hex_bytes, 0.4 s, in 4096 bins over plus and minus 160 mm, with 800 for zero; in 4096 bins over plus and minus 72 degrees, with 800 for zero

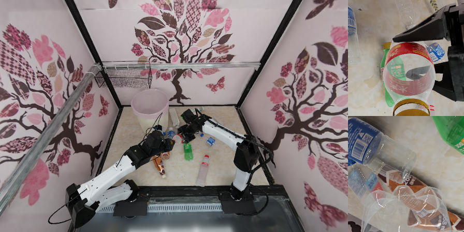R 42 733 425, -44 90 8, 50 31 -81, 58. L -23 665 352, 56 61 57, 78 -61 -12, 29. Camera 897, -1 77 64, 100 1 0

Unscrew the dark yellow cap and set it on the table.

7FB80A80280080080076D80180F7F78017F9800CB0
